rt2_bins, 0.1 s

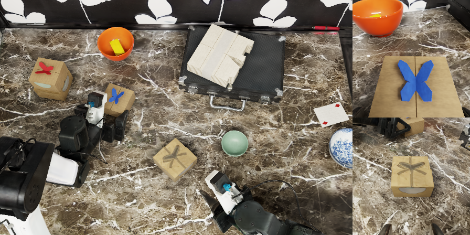R 178 -67 110, 65 59 -48, 68 -73 0, 36. L 423 205 36, 87 -33 -37, -35 -94 1, 92. Camera -1 -3 939, 40 2 -92, 1 -100 -2

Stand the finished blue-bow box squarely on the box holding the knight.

0 128 128 128 128 128 128 156 130 127 127 128 128 128 0
